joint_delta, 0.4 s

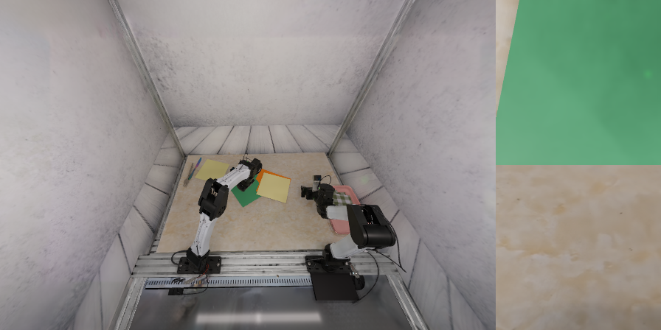R joints -1 88 26 35 -3 -1, 391 -309 74, 88 2 -48, 1 -100 -2, 93. L joints -34 126 108 -67 -18 -79, 400 106 71, 22 22 -95, 72 -70 1, 30. Camera -139 71 880, 67 0 -75, -1 -100 -1

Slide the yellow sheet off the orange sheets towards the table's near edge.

L476630707361654329499
